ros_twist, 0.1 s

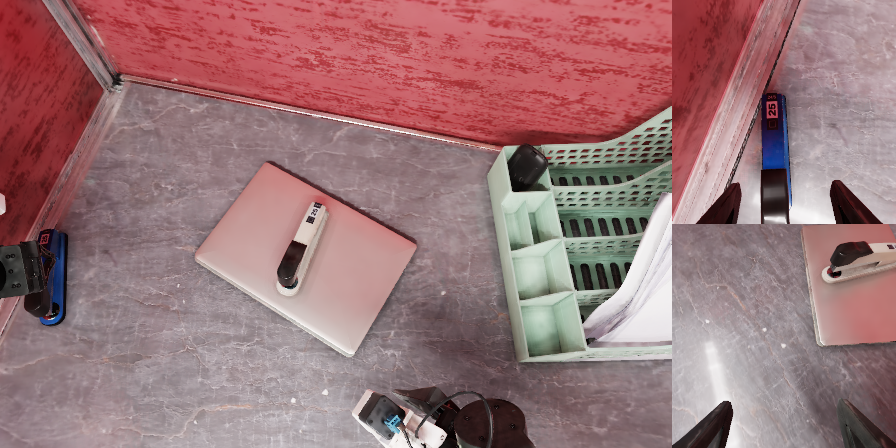R 255 -57 142, 25 65 -72, 93 -37 0, 80. L 348 488 104, 44 16 -88, 36 -93 1, 66. Camera 242 -4 761, 38 10 -92, 23 -97 -1

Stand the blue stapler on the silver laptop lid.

right_twist: {linear: {x: 0.000, y: 0.000, z: 0.000}, angular: {x: 0.00, y: 0.00, z: 0.00}}
right_gripper: {position: 0.080}
left_twist: {linear: {x: -0.003, y: 0.004, z: -0.002}, angular: {x: 0.00, y: 0.00, z: 0.00}}
left_gripper: {position: 0.066}
